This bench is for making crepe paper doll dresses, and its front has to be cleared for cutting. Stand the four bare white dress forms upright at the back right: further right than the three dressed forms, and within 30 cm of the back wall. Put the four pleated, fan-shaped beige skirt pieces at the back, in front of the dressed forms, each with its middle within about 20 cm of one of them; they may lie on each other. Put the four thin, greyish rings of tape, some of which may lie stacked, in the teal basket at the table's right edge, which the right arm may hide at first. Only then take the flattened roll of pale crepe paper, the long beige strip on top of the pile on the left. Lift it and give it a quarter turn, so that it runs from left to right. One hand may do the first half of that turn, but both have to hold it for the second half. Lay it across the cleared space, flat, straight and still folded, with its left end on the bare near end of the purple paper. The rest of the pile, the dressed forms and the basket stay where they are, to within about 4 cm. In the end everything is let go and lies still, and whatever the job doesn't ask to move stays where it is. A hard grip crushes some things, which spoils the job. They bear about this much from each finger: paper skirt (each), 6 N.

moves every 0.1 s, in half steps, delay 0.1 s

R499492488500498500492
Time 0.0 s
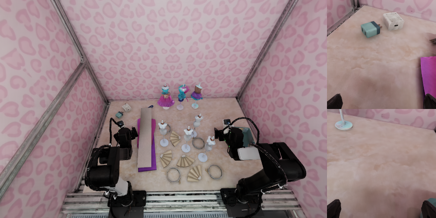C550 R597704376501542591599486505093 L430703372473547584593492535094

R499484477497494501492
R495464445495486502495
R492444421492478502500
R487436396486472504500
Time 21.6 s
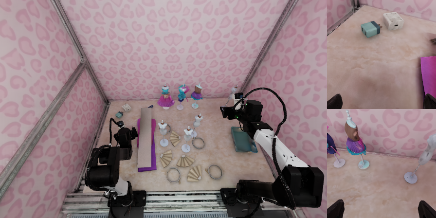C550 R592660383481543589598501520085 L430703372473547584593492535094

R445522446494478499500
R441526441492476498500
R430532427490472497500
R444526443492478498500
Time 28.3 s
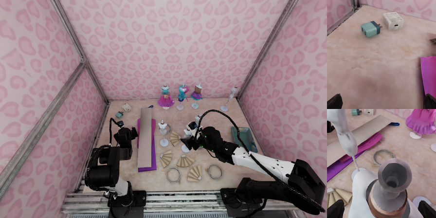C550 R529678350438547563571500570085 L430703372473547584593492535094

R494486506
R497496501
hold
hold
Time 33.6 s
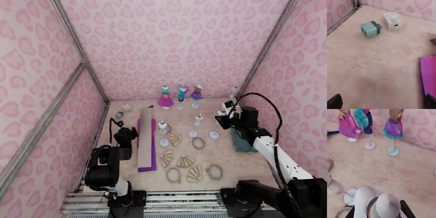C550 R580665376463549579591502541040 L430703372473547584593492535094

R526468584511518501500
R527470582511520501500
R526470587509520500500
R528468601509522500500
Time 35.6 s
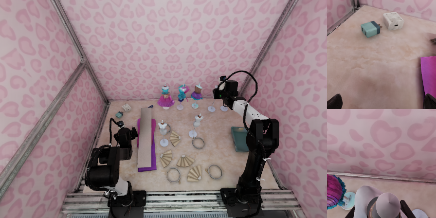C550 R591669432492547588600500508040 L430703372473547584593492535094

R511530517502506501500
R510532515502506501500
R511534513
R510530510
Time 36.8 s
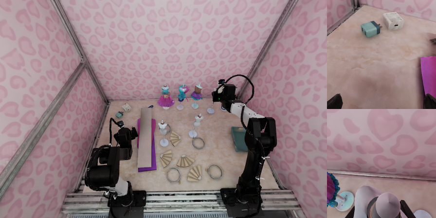C550 R591675433493545589600500508040 L430703372473547584593492535094

R510514507
R510514507
R506508506
R504508502
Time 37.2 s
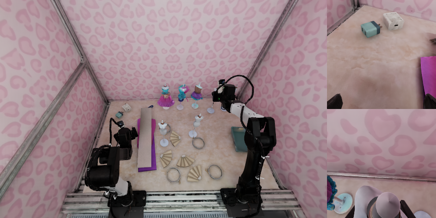C550 R592676434494544589600501506040 L430703372473547584593492535094

R504508500
R503508499
R501508498
R501508498
R503508499
R503508499
R501506498
R501506498
R501506498
R501506498
R501506498
R501506498
R501506498
R501506498
R501506498
R501506498
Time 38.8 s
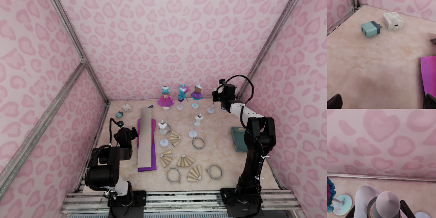C550 R592676434494544589600501506040 L430703372473547584593492535094

R501506498
R501506498498500499540
R501506498498500499540
R498498499500498500524
R492478502506496501500
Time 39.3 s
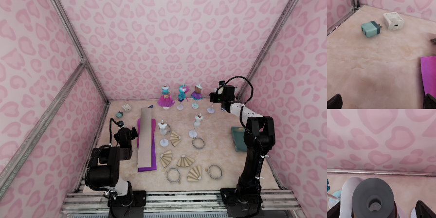C550 R594681433497549587600500504079 L430703372473547584593492535094

R491470504508496502500
R491470504508496502500
R492470502508496502500
R494472503508498502500
R494472503508498502500
R494474503508498502500
R496476503506498501500
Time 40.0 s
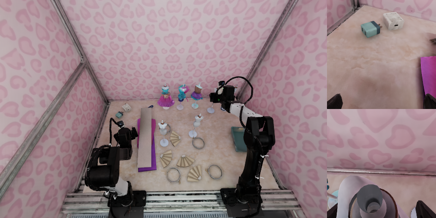C550 R594680433496548588600500505079 L430703372473547584593492535094

R497478501
R500482500
R500482500
R500486500
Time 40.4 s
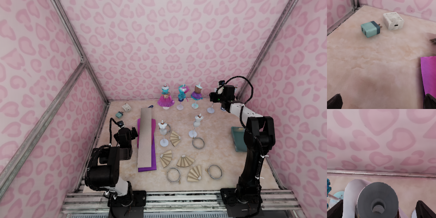C550 R593679434495547588600500505079 L430703372473547584593492535094

R500492500
hold
hold
hold
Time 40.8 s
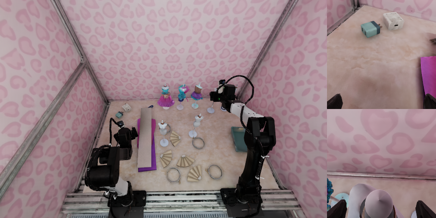C550 R593677434495546589600500505079 L430703372473547584593492535094

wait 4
R500498487
R502492474
R503482447
R503478427
R504480425
R500484423
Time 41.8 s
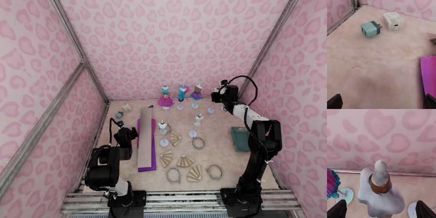C550 R594670424495544590600500505079 L430703372473547584593492535094

R499494420496498500500
R498504415494496499500
R492508412494492499506
R484512410494486499506
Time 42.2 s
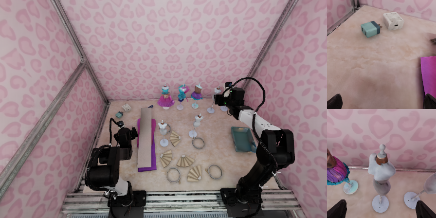C550 R594664412494542590600500506082 L430703372473547584593492535094

R478518409491484500500
R475522410491482500500
R472524408489480499500
R470528407488480498500
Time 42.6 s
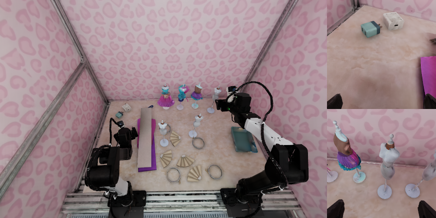C550 R591660398488540591599500513085 L430703372473547584593492535094

R463530408488478498500
R456534409487478500500
R451538413485478499500
R444538418485478499500
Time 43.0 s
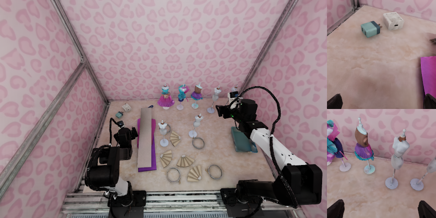C550 R586657384479539590597500523085 L430703372473547584593492535094

R440538421483478498500
R438540424483480498500
R436542428483480498500
R435544431483482498500
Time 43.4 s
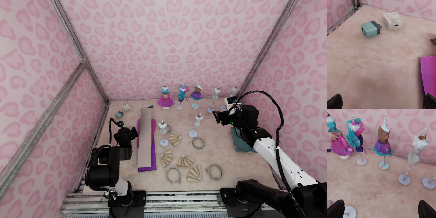C550 R576654373469538587594499534085 L430703372473547584593492535094

R436544437482484495500
R457546457482492495500
R468546463482496495500
R474548468482500495500
